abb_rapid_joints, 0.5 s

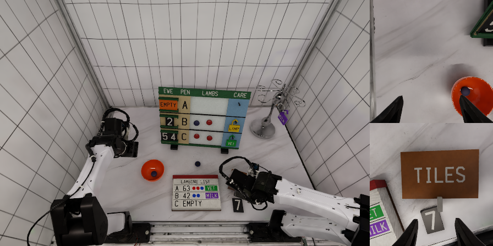R joints 57 60 38 -61 21 75, 141 -199 92, 36 -11 -93, -33 -94 -2, 50. L joints 4 73 59 -49 1 6, 307 321 165, 45 0 -89, -4 -100 -2, 76. Camera -142 57 885, 65 0 -76, 0 -100 -1
T_ROB_R: MoveAbsJ [57.1,60.3,38.0,-61.0,21.3,75.4], vmax, fine, tool0;
T_ROB_R: g_MoveTo 50.5;
T_ROB_L: MoveAbsJ [3.8,73.1,59.3,-48.8,1.5,6.2], vmax, fine, tool0;
T_ROB_L: g_MoveTo 75.7;

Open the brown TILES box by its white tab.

T_ROB_R: MoveAbsJ [57.3,60.8,38.1,-61.9,21.5,75.3], vmax, fine, tool0;
T_ROB_R: g_MoveTo 50.1;
T_ROB_L: MoveAbsJ [5.3,72.9,59.9,-46.6,2.7,5.0], vmax, fine, tool0;
T_ROB_L: g_MoveTo 75.8;
